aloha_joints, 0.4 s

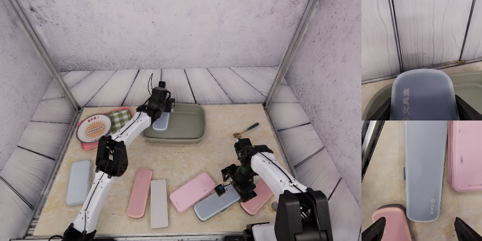R joints 5 78 49 -66 -12 -113, 188 -258 88, -10 18 -98, 89 46 0, 90. L joints -26 153 142 -22 -15 -10, 651 31 143, 85 -14 -51, -16 -99 0, 74. Camera -120 -50 890, 65 0 -76, -2 -100 -1
[-0.455, 2.662, 2.470, -0.385, -0.255, -0.171, 0.83, 0.089, 1.366, 0.852, -1.157, -0.201, -1.975, 1.00]

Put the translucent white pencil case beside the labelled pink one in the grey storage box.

[-0.454, 2.786, 2.568, -0.462, -0.241, -0.203, 0.37, 0.122, 1.489, 0.763, -0.960, -0.250, -1.935, 1.00]
